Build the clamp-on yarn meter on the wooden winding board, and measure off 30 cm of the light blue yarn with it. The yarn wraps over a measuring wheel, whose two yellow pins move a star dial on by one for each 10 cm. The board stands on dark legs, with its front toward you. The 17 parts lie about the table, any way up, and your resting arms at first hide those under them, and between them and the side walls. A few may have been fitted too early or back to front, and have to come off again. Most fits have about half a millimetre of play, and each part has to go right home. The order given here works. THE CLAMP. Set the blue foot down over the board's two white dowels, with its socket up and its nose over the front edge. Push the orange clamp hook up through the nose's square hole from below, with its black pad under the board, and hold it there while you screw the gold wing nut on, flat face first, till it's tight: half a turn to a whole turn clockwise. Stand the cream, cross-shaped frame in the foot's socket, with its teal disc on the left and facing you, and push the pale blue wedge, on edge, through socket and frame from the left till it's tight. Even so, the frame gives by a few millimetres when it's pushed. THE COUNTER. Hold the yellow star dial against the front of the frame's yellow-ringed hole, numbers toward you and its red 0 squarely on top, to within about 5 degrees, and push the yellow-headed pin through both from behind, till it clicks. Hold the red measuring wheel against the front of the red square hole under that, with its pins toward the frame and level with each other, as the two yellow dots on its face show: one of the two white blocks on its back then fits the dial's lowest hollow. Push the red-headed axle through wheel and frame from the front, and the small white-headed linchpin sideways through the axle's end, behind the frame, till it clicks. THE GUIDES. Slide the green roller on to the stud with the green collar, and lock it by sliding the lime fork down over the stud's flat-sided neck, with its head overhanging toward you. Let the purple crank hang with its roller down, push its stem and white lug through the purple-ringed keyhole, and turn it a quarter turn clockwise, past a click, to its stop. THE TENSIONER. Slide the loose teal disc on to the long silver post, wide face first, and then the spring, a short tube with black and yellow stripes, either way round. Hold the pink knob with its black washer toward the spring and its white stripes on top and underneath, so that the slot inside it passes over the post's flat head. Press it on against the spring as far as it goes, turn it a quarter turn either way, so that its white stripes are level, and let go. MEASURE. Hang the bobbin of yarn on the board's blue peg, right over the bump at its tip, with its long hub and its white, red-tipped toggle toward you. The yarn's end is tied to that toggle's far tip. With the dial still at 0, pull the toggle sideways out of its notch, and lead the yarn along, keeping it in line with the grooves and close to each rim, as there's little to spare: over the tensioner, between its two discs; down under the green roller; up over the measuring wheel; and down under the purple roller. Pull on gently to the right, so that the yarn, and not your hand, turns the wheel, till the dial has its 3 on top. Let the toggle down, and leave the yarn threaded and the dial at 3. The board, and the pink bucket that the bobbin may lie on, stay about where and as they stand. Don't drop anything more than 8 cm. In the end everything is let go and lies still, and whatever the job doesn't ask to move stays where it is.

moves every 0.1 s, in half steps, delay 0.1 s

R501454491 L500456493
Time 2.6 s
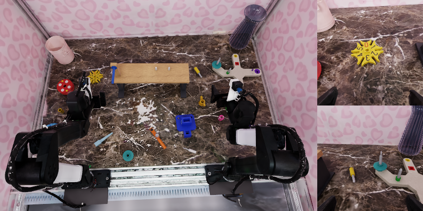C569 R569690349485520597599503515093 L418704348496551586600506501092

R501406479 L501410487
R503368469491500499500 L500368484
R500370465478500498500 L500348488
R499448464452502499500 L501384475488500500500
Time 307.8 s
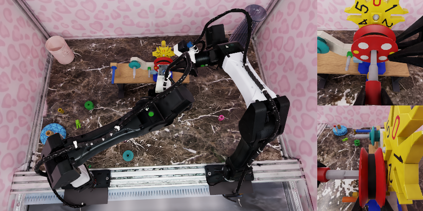C569 R509660353409542500500500600024 L500659337500550587600500500019

L500496531504496500490
L499496528504496500490
L498494529503496502490
L498496529503494502490
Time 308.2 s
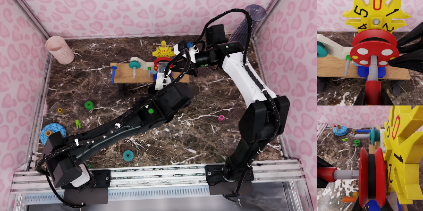C569 R509660353409542500500500600024 L500659339500549587600500500019

L499496532503494502490
L499496528504494500490
L499496528
L499494528
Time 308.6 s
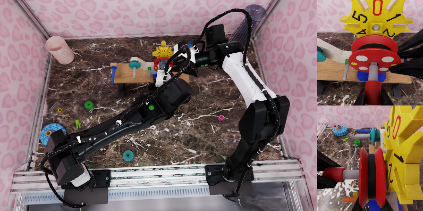C569 R509660352409542500500500600024 L500659342500549587600500500019

L499494532
L499494532
L498494527504496500490
L498494522504496500490
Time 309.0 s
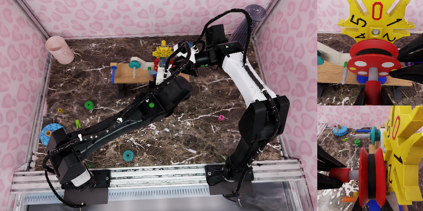C569 R509661353409542500500500600024 L501659344500550587600501500019

L499494518504494500490
L500494516503494499490
L500494516504494498490
L500494516504494498490
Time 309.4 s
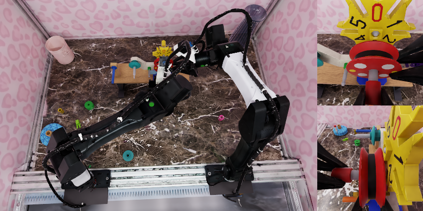C569 R509661353409542500500500600024 L501659345500550587600501500019

L499494513504496498490
L498494508
L498494503
L498494503
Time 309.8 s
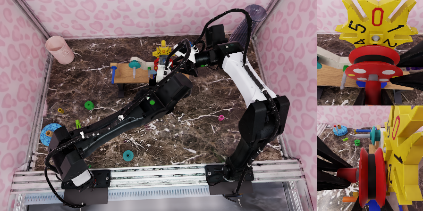C569 R509661352409542500500500600024 L501659346499549587600500501019

L498494503
L499494502
L499494502
L499494502
L499494502
L497494501
L499494502
L499494502
L499494502
L497494501
L497494501
L497494501
L500496500
L500496500
L497496501
R500500500500500500514 L500496500
R500498500500500500513 L500496500
R500498500500500500510 L500496500
L500496500
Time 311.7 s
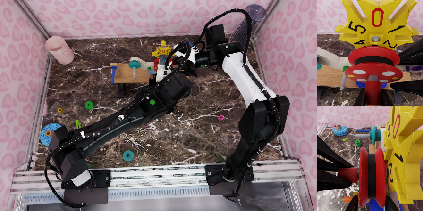C569 R509661352409542500500500600036 L501659346499549587600500501019

L500496500
L500496500
L500496500
L500496500
L501500503
L500504507499500502490
L501508510
L503514511496502502490
L503518514495504501490
L503522514492504502490
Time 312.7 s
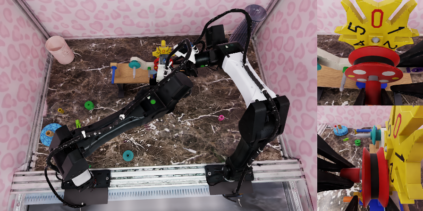C569 R509661352409542499500501600036 L501659347498548587600501502019

L504520509492504502490
L503520507492506502490
L503520502492506502490
L504520500492506502490
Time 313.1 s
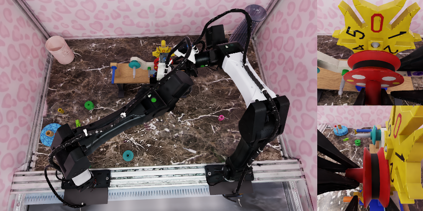C569 R509661352409542500500500600036 L501659348498548588600501502019

L504520500492506502490
L503520499492506502490
L503520499492506502490
L503520499492506502490
L503520499492506502490
L500500500500500500490
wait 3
R519492500
R538482502
R555476503 L500500500500500500514
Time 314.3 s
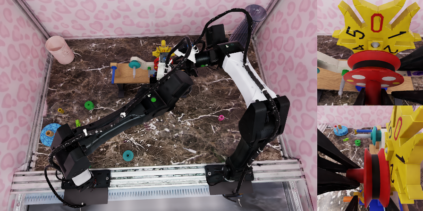C569 R512658353409542501501499600036 L501659349498548587600501502020

R561476500 L500500500500500500511
R551492475484502500500 L500502500500500500508
R540506457471506498500 L506512490495504504500
R526520434457512497500 L507500462495504504500
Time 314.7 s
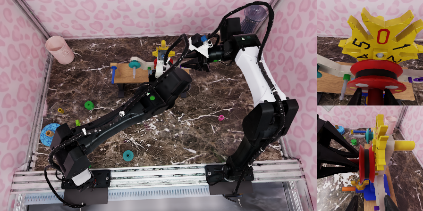C569 R521655354410543504504500600036 L500657350497547588600499504029

R515514418452518499500 L508486437495504504500
R509504416453522497500 L511492413494514506517
R507500427455524496500 L514498396495524504517
R502506450464520497500 L505504412495524504510
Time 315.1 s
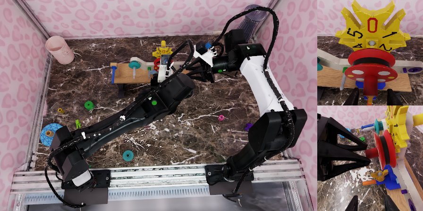C569 R524655341410544502513522597036 L502656341501547588600501499045

R503518453461520495500 L509522419494528506500
R501524452459522494500 L520536421491536506500
R502522454465520493500 L525542424491538506500
R502516447465520493500 L531542418491544506500
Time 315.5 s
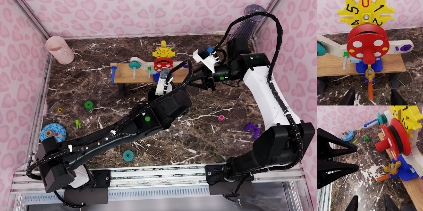C569 R524657334411545503523539589036 L502660331509549587599505487046

R503514445462522493500 L537538417493548503500
R502518454466518494500 L531532430492542502500
R505520449462522493500 L534536429492548502500
R506522445459524491500 L537540429492552502500
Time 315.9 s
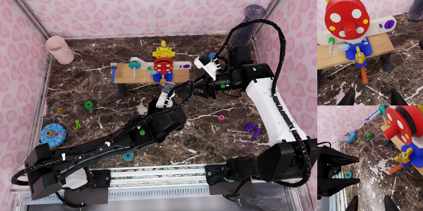C569 R525656327412547504531552580036 L505665322523551583595506469046

R505524454466518494500 L536552421491560506500
R501516472478512494500 L543554421491564506500
R499516490487506494500 L545552427492566505500
R499520495491504495500 L544552428492566505500
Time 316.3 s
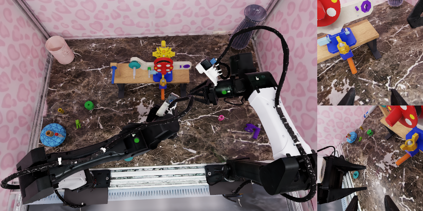C569 R526656322413549505537560570036 L509674314540556573584509447046

R499520495493502496500 L544550431491568504500
R499518495495500497500 L542546434492568502500
R500514496 L541546433492568502500
R500508500 L536548437491568504500
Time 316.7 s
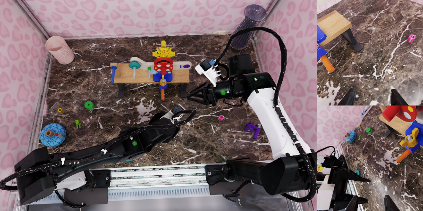C569 R525658321413550504539562568036 L514682306558560555563510423046

R500506500 L534550436491568504500
L534556436492568505500
L533570431490568508500
L529574429489570510500
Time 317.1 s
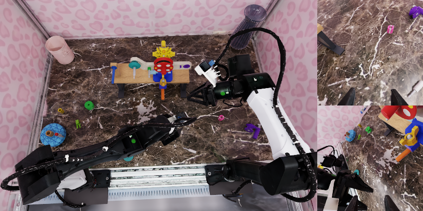C569 R525659321414550504539562568036 L519689301568563537540510409046

L528572428489570507500
L525568428489568507500
L523564427489568507500
L523562427487570506500
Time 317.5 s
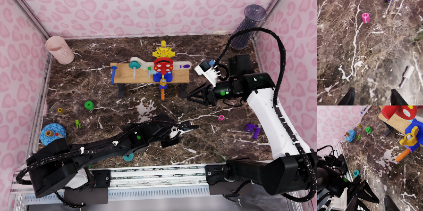C569 R525659321414550504539562568036 L522698296571568517516509402046

L519536441490554501500
L517530445490550501500
L512528442490546501500
L513534445486546503500
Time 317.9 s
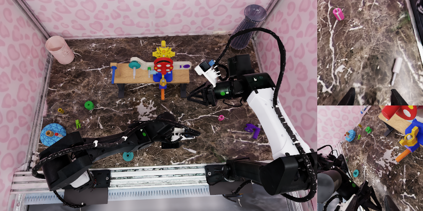C569 R525659321414550504539562569036 L526703292573569502494508401046

L504530451486536503500
L500526453486532503500
L498522454486530503500
L499522455486528503500
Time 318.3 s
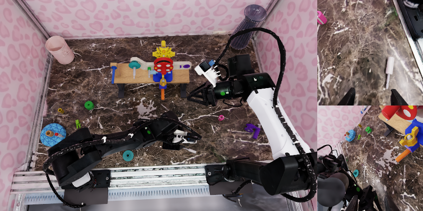C569 R525659321414550504539562569036 L527706289571570492482508402046

L498524457485528505500
L497524456485526505500
L498524457485526505500
L495522457485524505500
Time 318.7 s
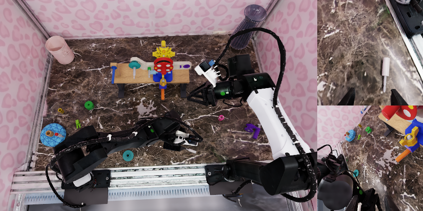C569 R525659321414550504539562569036 L529708287569571486473507404046

L493518461485520505500
L491514462486516503500
L491510464485512502500
L490510466485510502500
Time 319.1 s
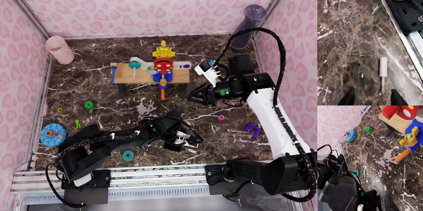C569 R525659321414550504539562569036 L529709287568571483470507405046

L490510466485510502500
L490510466485510502500
L491510469486510503500
L491510476489506503500
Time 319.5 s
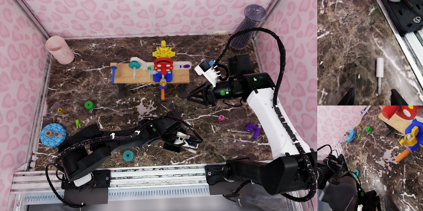C569 R525659321414550503539562569036 L529710284568571479467503406046

L494508482493504503500
L496504491
L496504495
L497504498
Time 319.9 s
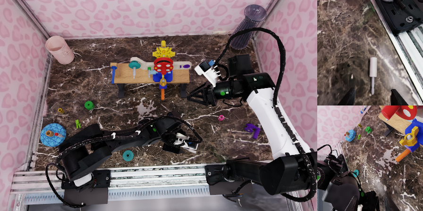C569 R525659321414550503539562569036 L528710283567570476466500406046

L497504501
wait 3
L511512497
L519520495
L526524495
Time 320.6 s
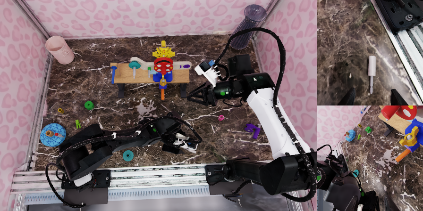C569 R525659321414550503539562569036 L528713282566571475465499406046

L526512499
L529500506505496496500
L531494510506496494500
L534496509506496494500
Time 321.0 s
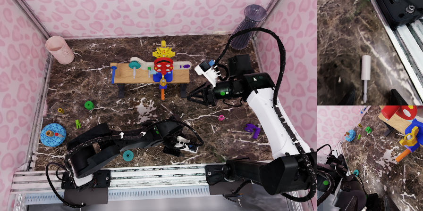C569 R525659321414550503539562569036 L529717280564572473464497407046

L531494510506496494500
L529496510505496496500
L528500508504496498500
L526504507504496498500
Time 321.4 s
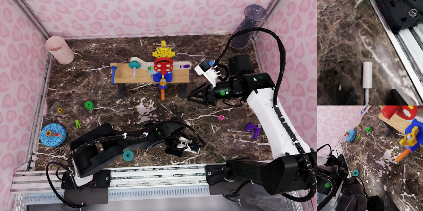C569 R525659321414550503539562568036 L532717280565571474464499407046

L520504505503494499500
L515504507503494499500
L510504506
L509504505
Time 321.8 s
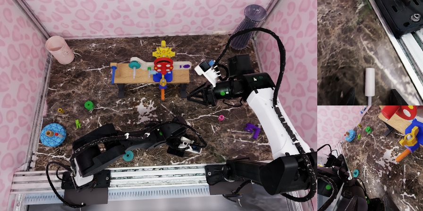C569 R525659321414550503539562569036 L533717280566570474464500407046

L509504505
L507504507
L506504506
L504504505
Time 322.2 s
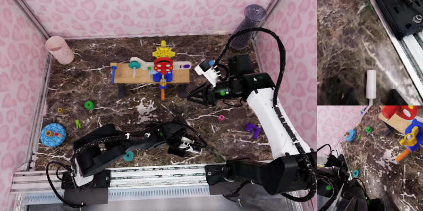C569 R525659321414550503539562568036 L534717280567570475465500406046

L501504503
L499504502
L497504501
L497504501
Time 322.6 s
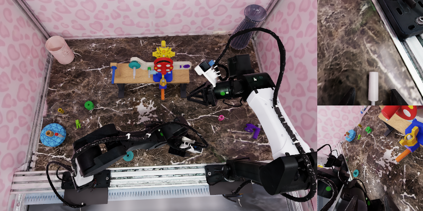C569 R525659321414550503539562569036 L535717281567570477466501406046

L497504501
L497504501
L497504501
L497504501
L497502501
L496504500499500502460
L496504500499500502460
L495504497499502502475
L495502497498502503491
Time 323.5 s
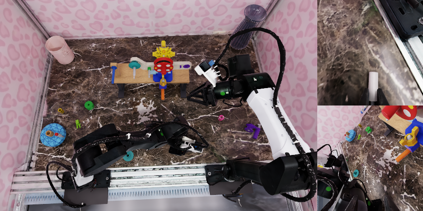C569 R525659321414550503539562569036 L535717281567570477466502406011

L495502497498502503491
L495504497499502502491
L495504497
L496502495
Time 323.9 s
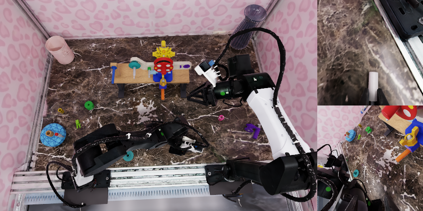C569 R525659321414550503539562568036 L535717281567571477466501406011

L496502495
L495502497
L495502497
L496502495
L496502495
L496502495
L495502497
L498502496
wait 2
L496472502500498500491
L494442506504498498491
L483420525516494489491
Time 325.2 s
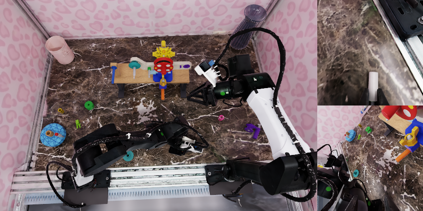C569 R525659321414550503539562568036 L534717281566572476466500406011

L478402543528492477491
L484386565542488462491
L491376584549486455491
L499372591555486449491
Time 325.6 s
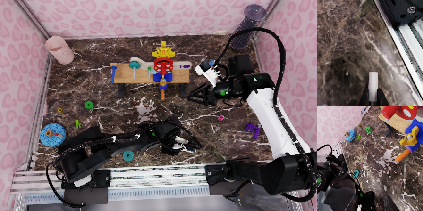C569 R525659321414550503539562568036 L525711284568572485469509405011

L503368591558486447491
L503364591559486445491
L501360590559486445491
L512374573550490453491
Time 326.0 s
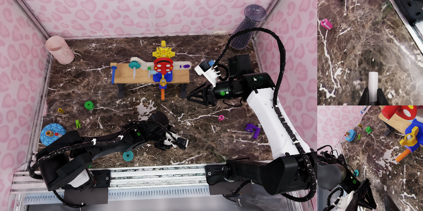C569 R525659321414550503539562568036 L519703293578563502477531408011

L509370573550490453491
L505366573554490451491
L491358581557486448491
L499370567549488455491
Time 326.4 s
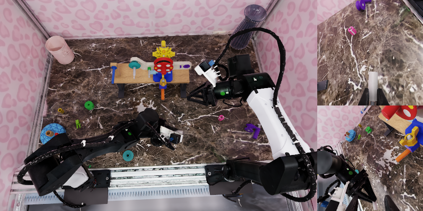C569 R525659321414550503539562568036 L515695302584551517487549414011

L501360568552490452491
L498350576552490452491
L498364564544492459491
L497350571545492457491
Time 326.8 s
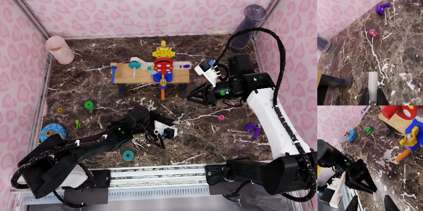C569 R525659321414550503539562568036 L513688310587541527497561420011

L505342573539498463491
L508354564534500467491
L515344572529502471491
L515374544523504477491
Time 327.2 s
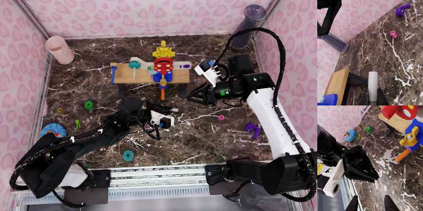C569 R525659321414550503539562568036 L512678319589531532503567426011

L510398530519504481491
L509426512515504483491
L507434507514502485491
L508430510517502484491
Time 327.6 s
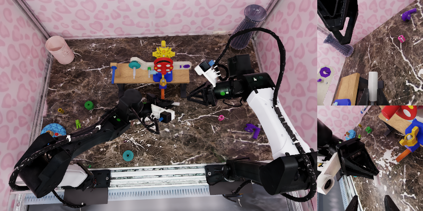C569 R525659321414550503539562568036 L512674321590530531503568427011

L509428512518500483491
L507430511518500483491
L505438510515500483491
L501454505512500488491
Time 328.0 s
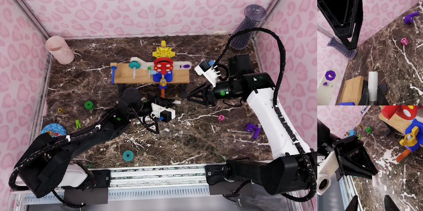C569 R525659321414550503539562568036 L513668322592523532506572430011

L501470503507500493491
L500486500
hold
L500504500
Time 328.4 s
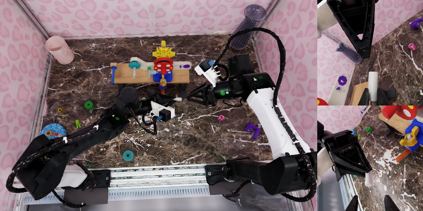C569 R525659321414550503539562568036 L513665323592520533508573433011

L500504500
L500504500
L500504500
L499504502
L500504500
L500504500
L500504500
L500504500
L500504500
L500504500
L500504500
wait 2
R485508498
R473516495501502498500
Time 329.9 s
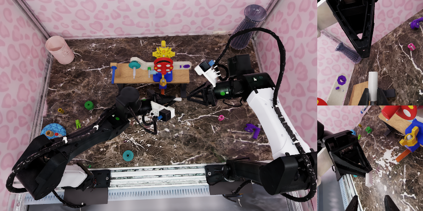C569 R525659321414550503539562568036 L513665322592520533508573432011

R465518495
R470510503505504499500
R479500511510506499500
R483498513513506498500
